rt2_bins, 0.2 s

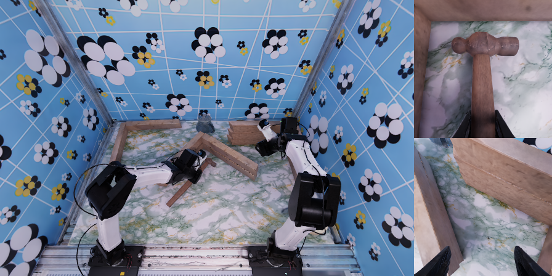R 430 -312 163, 56 26 -79, 47 -88 5, 71. L 354 1 41, 45 -37 -81, -62 -78 1, 26. Camera -118 -59 882, 64 1 -77, 1 -100 -1

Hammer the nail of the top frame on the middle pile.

0 125 110 134 127 128 117 58 127 129 123 128 127 127 255
